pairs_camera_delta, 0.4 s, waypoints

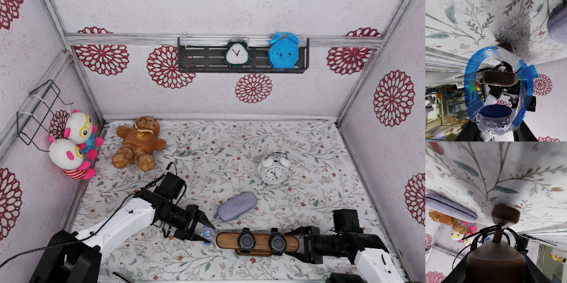R 240 321 786, -76 21 61, -5 92 -38, 51. L -13 277 757, 80 52 29, 38 -82 44, 35. Camera 882, 1 -64 -76

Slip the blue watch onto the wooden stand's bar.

R: position x=+0 y=+0 z=+0 rotation rx=+0.1 ry=+0.0 rz=+0.1 grip=-5 | L: position x=-1 y=+11 z=+2 rotation rx=-2.4 ry=-0.5 rz=+0.4 grip=-4
